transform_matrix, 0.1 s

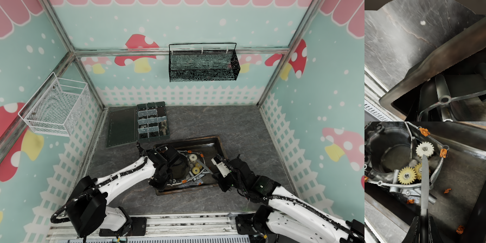R 191 -117 122, 46 49 -74, 62 -77 -13, 11. L 166 131 83, -3 -5 -100, 88 -47 0, 8. Camera -86 55 886, 62 -2 -79, -1 -100 1
right matrix: 0.635 0.621 0.459 0.191 0.399 -0.773 0.494 -0.117 0.661 -0.130 -0.739 0.122; gripper: 0.011
left matrix: 0.468 0.883 -0.030 0.166 0.882 -0.469 -0.046 0.131 -0.055 -0.005 -0.998 0.083; gripper: 0.008

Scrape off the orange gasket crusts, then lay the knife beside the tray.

right matrix: 0.589 0.614 0.525 0.202 0.362 -0.781 0.509 -0.113 0.723 -0.110 -0.683 0.136; gripper: 0.000
left matrix: 0.467 0.884 -0.030 0.166 0.883 -0.468 -0.046 0.131 -0.055 -0.005 -0.998 0.083; gripper: 0.000
